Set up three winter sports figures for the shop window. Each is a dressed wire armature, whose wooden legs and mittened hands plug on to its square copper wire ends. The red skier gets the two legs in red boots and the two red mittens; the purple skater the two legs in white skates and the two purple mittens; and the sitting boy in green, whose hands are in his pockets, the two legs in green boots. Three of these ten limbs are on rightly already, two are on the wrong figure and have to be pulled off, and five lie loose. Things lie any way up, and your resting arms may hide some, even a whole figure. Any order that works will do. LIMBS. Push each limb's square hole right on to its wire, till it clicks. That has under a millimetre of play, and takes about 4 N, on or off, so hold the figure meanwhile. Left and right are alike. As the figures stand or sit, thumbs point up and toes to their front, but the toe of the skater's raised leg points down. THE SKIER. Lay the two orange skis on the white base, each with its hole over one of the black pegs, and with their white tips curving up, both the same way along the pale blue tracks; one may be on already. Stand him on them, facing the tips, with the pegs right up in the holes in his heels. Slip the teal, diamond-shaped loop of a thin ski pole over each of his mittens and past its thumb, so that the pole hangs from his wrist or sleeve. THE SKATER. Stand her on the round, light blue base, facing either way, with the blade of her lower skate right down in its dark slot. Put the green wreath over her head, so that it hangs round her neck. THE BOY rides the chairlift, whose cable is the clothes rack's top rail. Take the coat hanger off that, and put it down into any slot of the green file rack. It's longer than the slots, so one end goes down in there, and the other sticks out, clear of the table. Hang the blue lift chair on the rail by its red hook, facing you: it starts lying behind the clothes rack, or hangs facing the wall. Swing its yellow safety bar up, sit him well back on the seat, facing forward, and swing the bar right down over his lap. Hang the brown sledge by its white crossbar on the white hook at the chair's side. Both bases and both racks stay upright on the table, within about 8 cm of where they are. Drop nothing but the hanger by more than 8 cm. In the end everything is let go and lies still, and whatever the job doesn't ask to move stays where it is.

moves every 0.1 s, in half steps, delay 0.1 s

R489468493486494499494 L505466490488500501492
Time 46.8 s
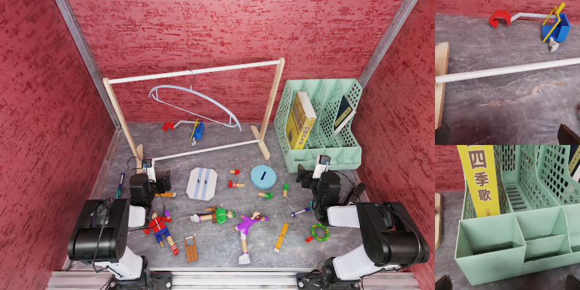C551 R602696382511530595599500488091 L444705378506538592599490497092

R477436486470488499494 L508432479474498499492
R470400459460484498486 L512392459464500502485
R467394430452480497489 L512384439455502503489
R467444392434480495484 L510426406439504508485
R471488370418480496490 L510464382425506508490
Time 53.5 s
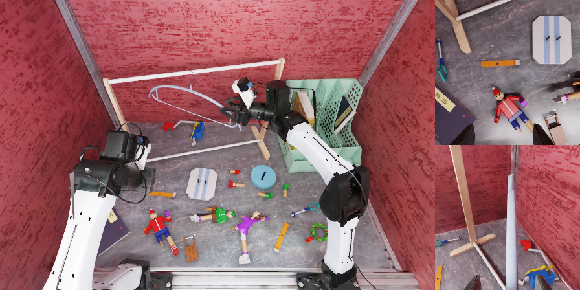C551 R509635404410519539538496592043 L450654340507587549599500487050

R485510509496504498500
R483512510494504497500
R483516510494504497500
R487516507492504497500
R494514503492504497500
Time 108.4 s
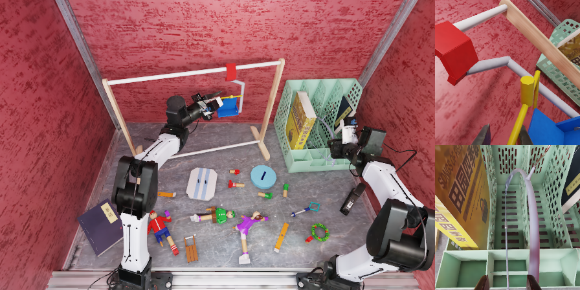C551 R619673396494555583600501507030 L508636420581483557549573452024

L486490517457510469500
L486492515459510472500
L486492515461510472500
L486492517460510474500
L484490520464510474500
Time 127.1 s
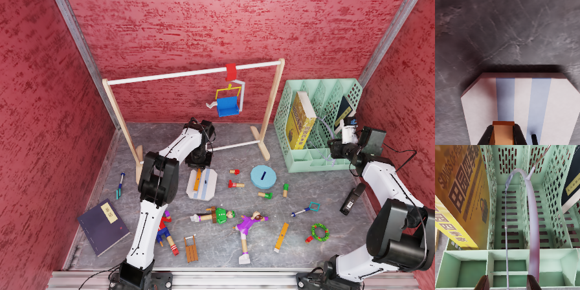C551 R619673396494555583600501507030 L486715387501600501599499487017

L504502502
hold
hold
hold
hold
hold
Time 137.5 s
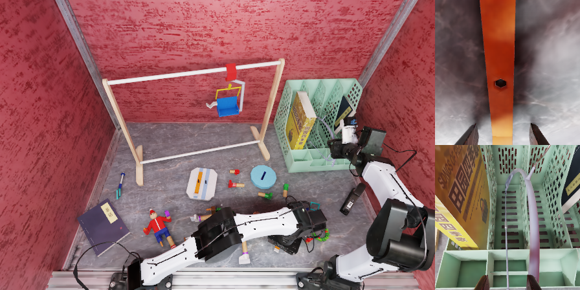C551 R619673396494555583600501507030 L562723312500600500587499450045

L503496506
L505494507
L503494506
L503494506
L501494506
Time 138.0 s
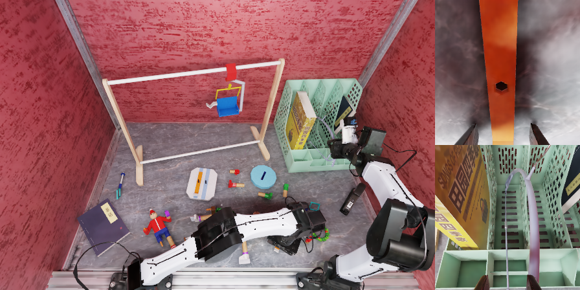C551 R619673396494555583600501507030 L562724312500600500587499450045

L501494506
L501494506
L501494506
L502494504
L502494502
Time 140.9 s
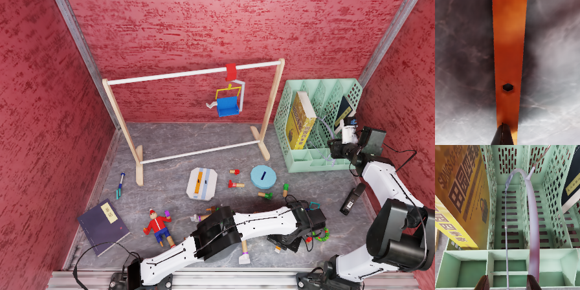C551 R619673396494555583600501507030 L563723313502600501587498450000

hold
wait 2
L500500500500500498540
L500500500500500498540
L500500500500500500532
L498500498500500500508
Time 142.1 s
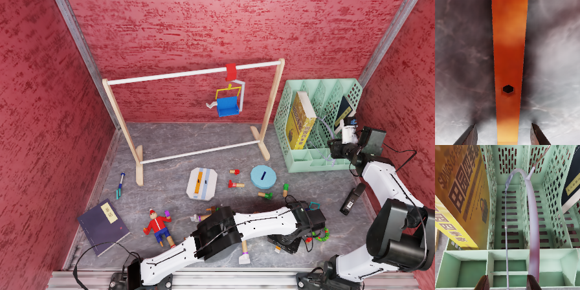C551 R619673396494555583600501507030 L563724313502600501587499450046

hold
L502496500
L502496502
L502496500
L502496500
L502496500
L502496502
L502496502
L502496500
L502496500
L502496500
L502496500
L500482500
L500466500
L500452500
L498444500
L494446497
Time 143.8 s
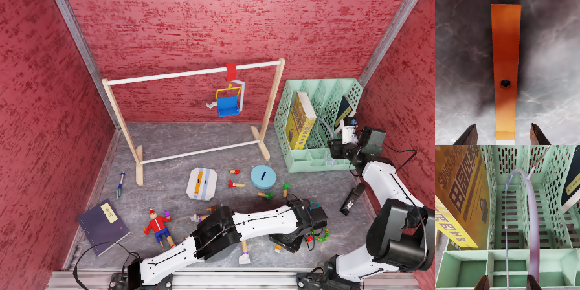C551 R619673396494555583600501507030 L564720314503600501587498451046

L488448497
L488464497
L486484497
L486498497499500506500
L490502497
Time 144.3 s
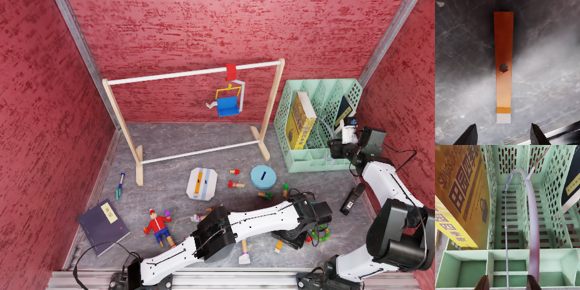C551 R619673396494555583600501507030 L564712314504600501587497451046

L492502499
L492502499
L494502499
L496502500
L496502500
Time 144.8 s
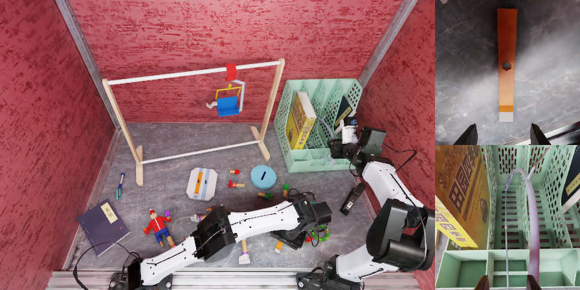C551 R619673396494555583600501507030 L563712314503600501587498451046

L496502500
hold
hold
hold
L504496500
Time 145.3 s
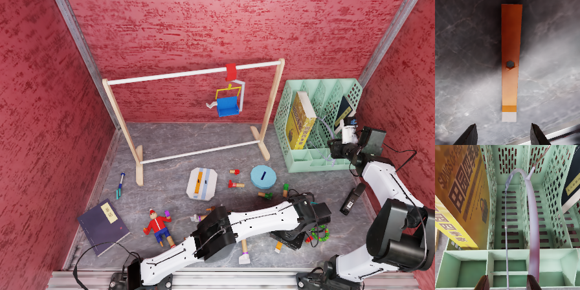C551 R619673396494555583600501507030 L562712313502600501587499451046

hold
L506496499
L510496497500502500500
L510496497
L508500497
L499520494499502506500
L495526493497502508500
L496526496497502508500
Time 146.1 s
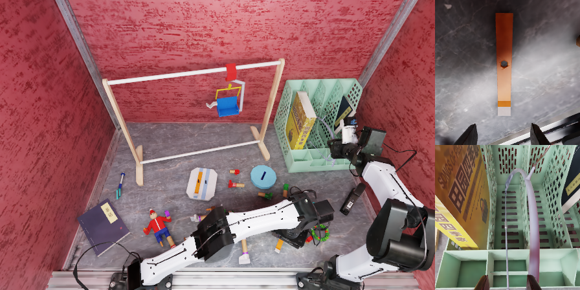C551 R619673396494555583600501507030 L564708314505600502587497451046

L496526496497502508500
L498522496
L500512496
hold
L504494500
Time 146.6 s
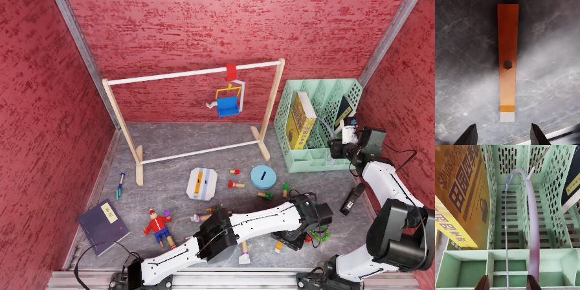C551 R619673396494555583600501507030 L563712313500600501587500450046

L504496500
hold
hold
hold
L498504500
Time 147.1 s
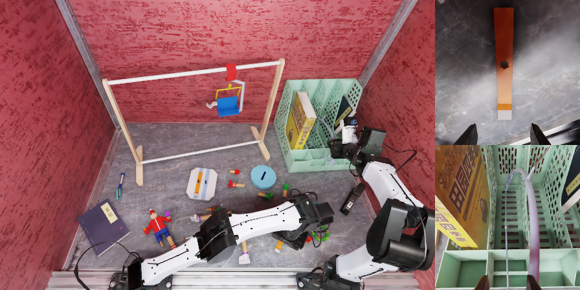C551 R619673396494555583600501507030 L564711313502600501586499450046

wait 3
L500522500
L500536500
L500536500
L508524501501500494500
L514514503503500490500
L514510503503500490500
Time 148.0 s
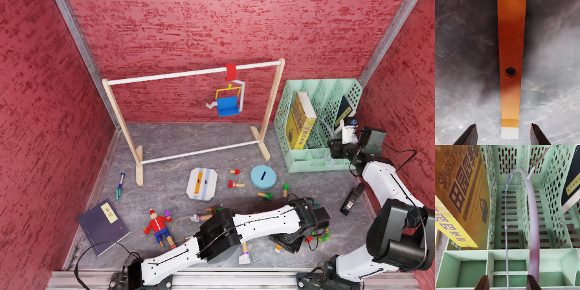C551 R619673396494555583600501507030 L562720313497600500586502449046

L516496504503500488500
L518488504503500488500
L514488503503500490500
L512490503503500490500
L510496503503500492500
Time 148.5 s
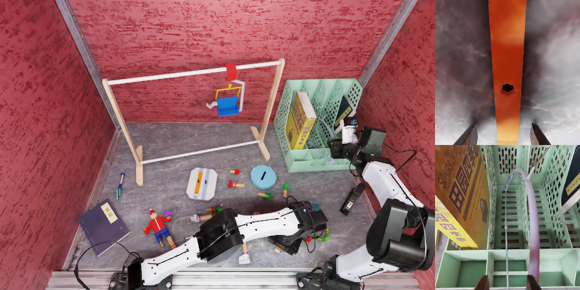C551 R619673396494555583600501507030 L562724313498600500586502449046

L508494503501498492500
L506494503501498494500
L504494500
L504494500
L504494500
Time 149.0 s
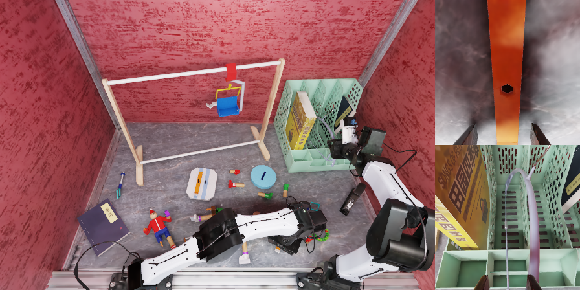C551 R619673396494555583600501507030 L562724313499600500586501449046

L504494500
L504494500
L504494500
L504494500
L504494500
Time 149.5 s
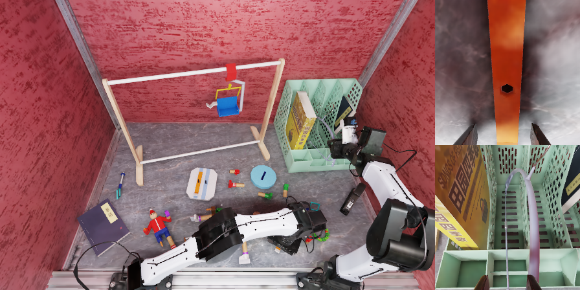C551 R619673396494555583600501507030 L562724313500600501586501449046

L504494500
L504494500
L502494500
L500494500
L500494500
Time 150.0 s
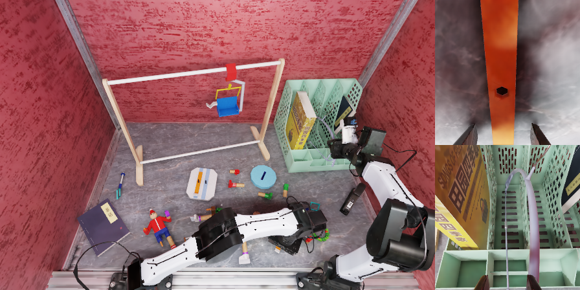C551 R619673396494555583600501507030 L563724313501600500586499449046

L500494500
L500494502502500498460
L500494502502500500460
L500494502502500500474
L500496502500500500485
L500496502500500500485
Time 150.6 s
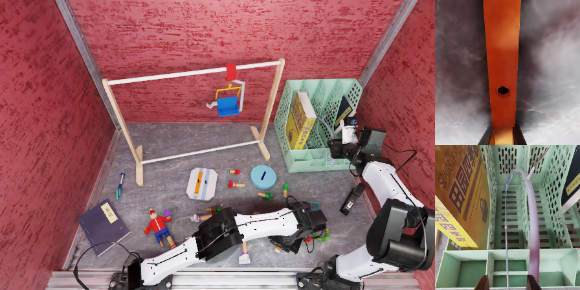C551 R619673396494555583600501507030 L563724313501600501586499450016

L500496502500500500485
L500496500
L502496500
L502496500
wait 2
L496504498
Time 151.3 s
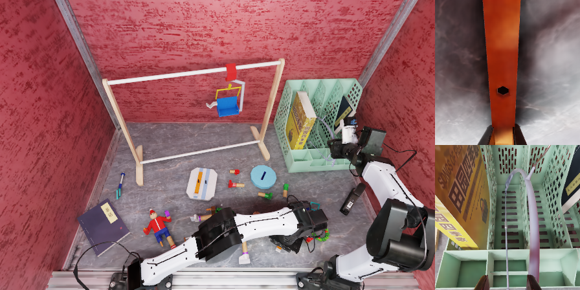C551 R619673396494555583600501507030 L564723313502600501586499450016

L498504500
L498504500
L498504500
L500504500
L500504500
L500504500
hold
L498478500
L498452498
L497418514502498496490
L491398529503494492490
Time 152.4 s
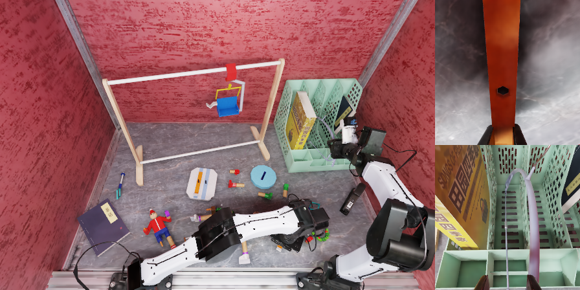C551 R619673396494555583600501507030 L564718313503600501586498450017

L474402560505486488490
L461400590508478485490
L455406602510476481490
L458418598510478481490
L463436583512482483490
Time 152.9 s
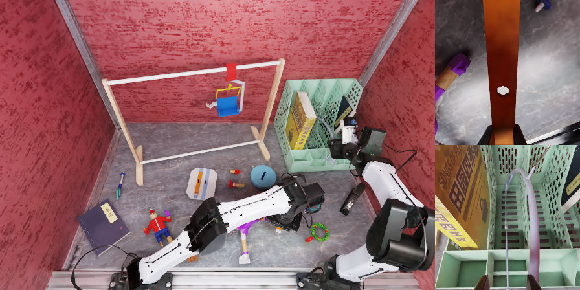C551 R619673396494555583600501507030 L560702326510599504591492459017

L482462554509490487490
L479468552509490487490
L472466561509488487490
L460456574512486485490
L473454566512488483490
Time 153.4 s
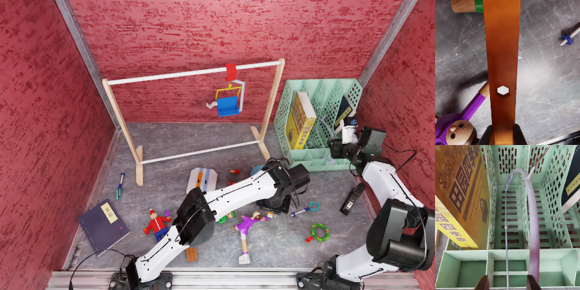C551 R619673396494555583600501507030 L553697337514599508594489468017

L467458563514490485490
L462464558513492487490
L449468565511490489490
L462470556511494489490
L458472558511492489490
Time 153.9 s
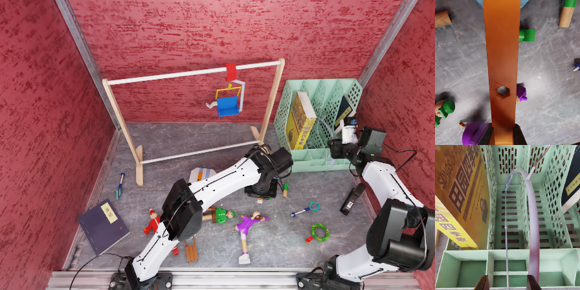C551 R619673396494555583600501507030 L544692348518598513596486477017

L452478553511494491490
L440482556511494493490
L455480548511496493490
L451484545509496493490
L446490541509498495490
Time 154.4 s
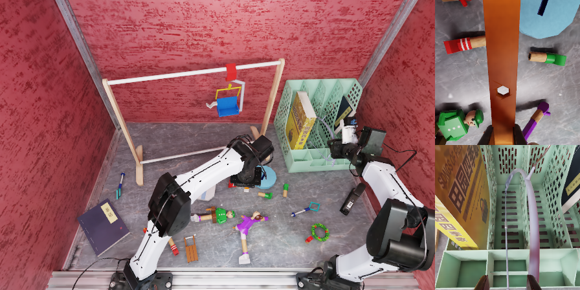C551 R619673396494555583600501507030 L532691357517597516598485485017

L431498541506498499490
L448494537506498497490
L448496535504500498490
L445504527502502500490
L429512523500502502490
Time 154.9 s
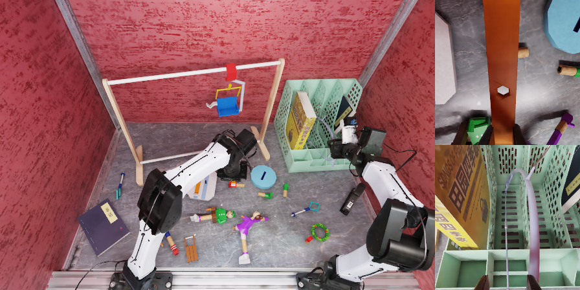C551 R619673396494555583600501507030 L520693363514598516599487489017

L444506520
L444510518500502502490
L444514512498506504490
L431526507493506507490
L443518506495504506490
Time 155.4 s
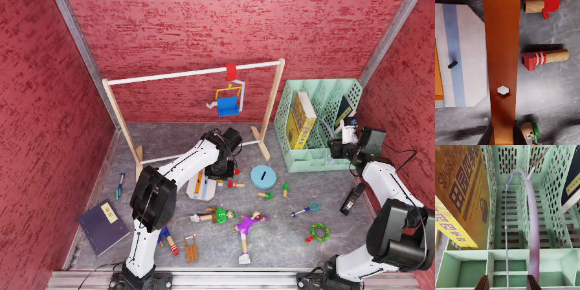C551 R619673396494555583600501507030 L507698366509599511599492491017

L445524502493506505490
L452528495491508505490
L451534491489508507490
L454532495489506507490
L468524497494506503490
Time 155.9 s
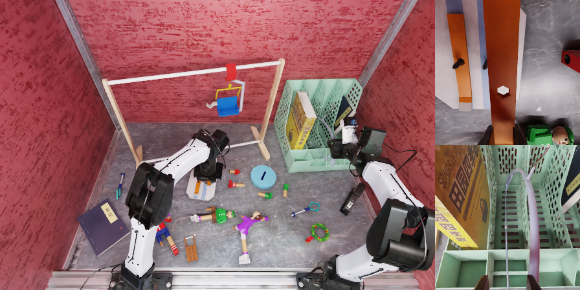C551 R619673396494555583600501507030 L497703367504600505600497491017

L481530494494506503490
L487536493494506503490
L488536495496506502490
L490538499
L490538501
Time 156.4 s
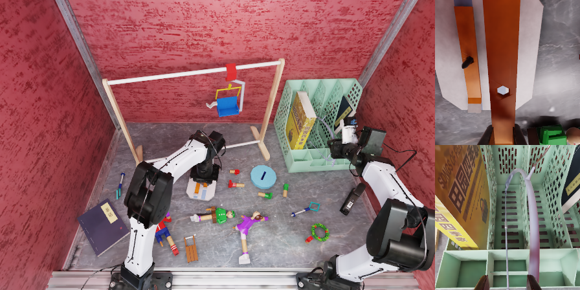C551 R619673396494555583600501507030 L494706365502600502599498488017

L492536503
L494536503498502502490
L494536501
L494530501
L492526499
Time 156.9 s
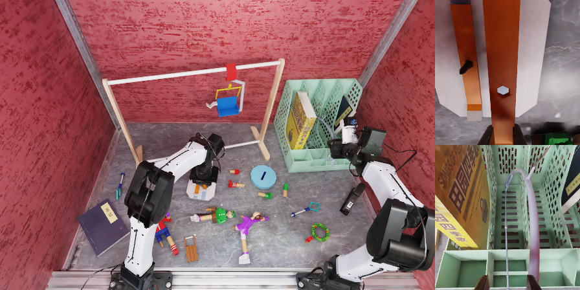C551 R619673396494555583600501507030 L493709366502600502599498488017

L492524499
L492522499
L492522499
L492522499
L494520499
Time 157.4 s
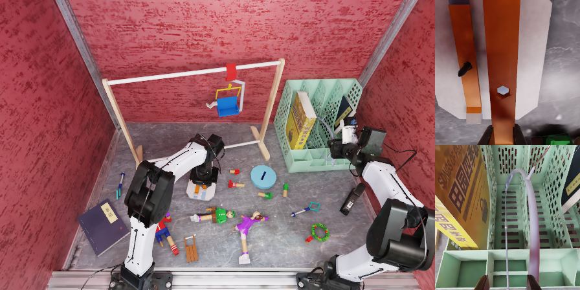C551 R619673396494555583600501507030 L493710366502600502599498488017

L496512500
L498504500
L500500500
hold
hold
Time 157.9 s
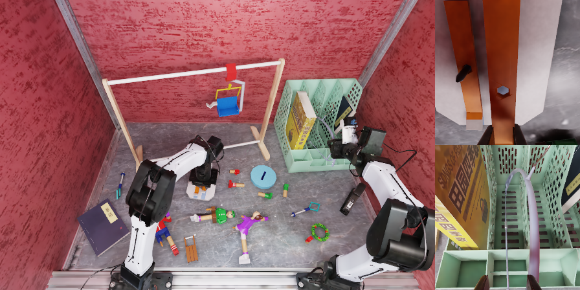C551 R619673396494555583600501507030 L492713365501600501599499487017

hold
L500504500
L498510500
L498512500
L500514502500498498490
L500514502
L500514502
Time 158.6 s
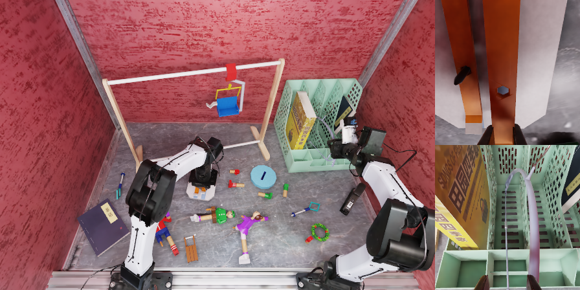C551 R619673396494555583600501507030 L492714365501600501599499487017

L502510502
L504504502
L504502502
L504504500
L502504500
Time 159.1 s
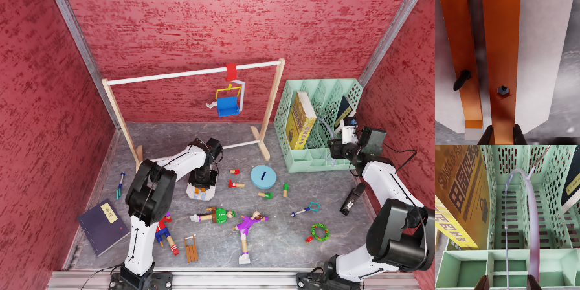C551 R619673396494555583600501507030 L492716366501600501599499488017

L502502500
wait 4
L502508500
L502514500
L502520500
L502522498
L500522498
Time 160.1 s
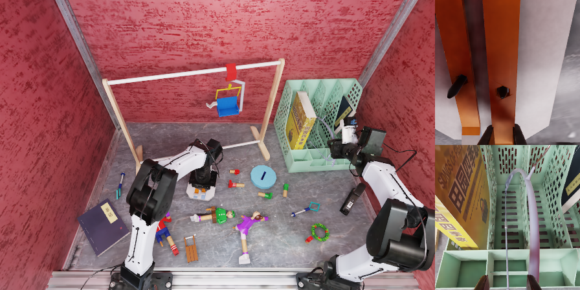C551 R619673396494555583600501507030 L492718366502600501599498488017

L502522500500500498490
L502518500
L502512500
L500506500
hold
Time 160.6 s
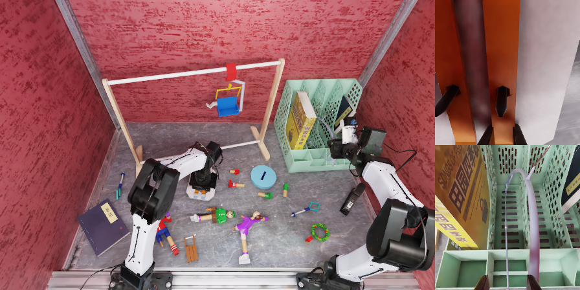C551 R619673396494555583600501507030 L492721366502600501599498488017

hold
L500502498500500500514
L500502498500500500507
L500500498500500500505
hold
hold
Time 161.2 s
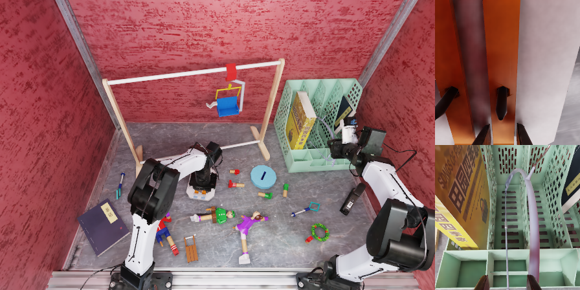C551 R619673396494555583600501507030 L492721366502600501599498488023

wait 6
R476496504498492496500 L500474500
R449492507495482493500 L500448500
R413486509491470489500 L487412505504504500500
R384480510490462483500 L475378509508506499500
R371488505488458481509 L443364522518512498500
R368504494482456480509 L415364529526518497500
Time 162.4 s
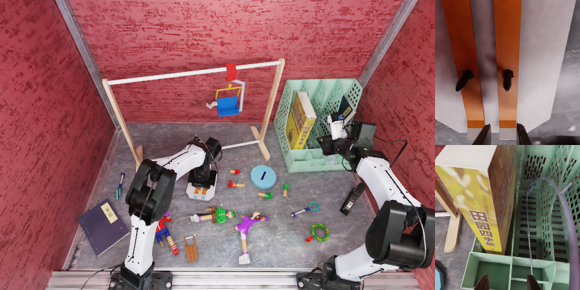C551 R604668398484557581597496522032 L490713366502600501599498487023

R373518485478456480509 L398372532535522496500
R375522479478456478505 L394382533539526494500
R375526469478456478507 L403396524538530498500
R375528463478456478505 L411406523538532500500
R378532453478456478507 L440428518532528501500
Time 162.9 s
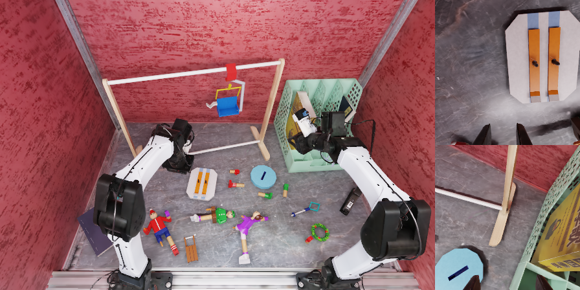C551 R576668396467566568585489551045 L470691371507598519598497478023

R383534450478456478505 L460444514526524501500
R387538442480456476507 L487464511518518500500
R390540438480456476505 L499476510514514499500
R393546431480456476507 L503480510512510499500
R397546427481456474500 L503478510512506499500
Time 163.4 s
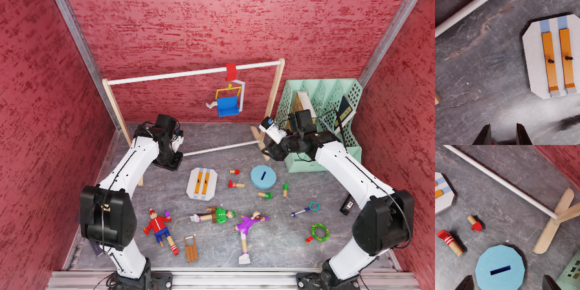C551 R550672386457576550564486576056 L463685372509596527595500468023

R402550421481456474506 L503476510512504497500
R406550418481456474500 L503476510512502497500
R415554411483456472507 L501478508510502497500
R419558407483456472505 L501486506506502499500
R426560402483456472508 L500496504
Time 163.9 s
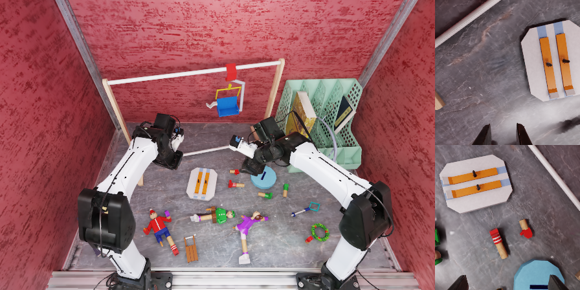C551 R528679371456585529536488592066 L463683373510595531594501466023

R428562402483456470506
R434568399485456470506
R440570397485456470500
R450578396485456468500
R456582401487458471500
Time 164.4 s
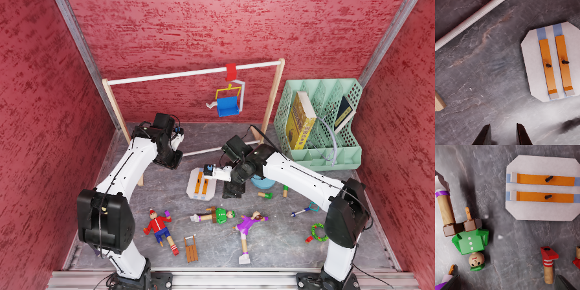C551 R510690352463592510506492600075 L463682373510594532594501466023

R468584424491468475500
R479582448494478479500
R497560474495488485500
R507542487497494490500
R511526493497496492500
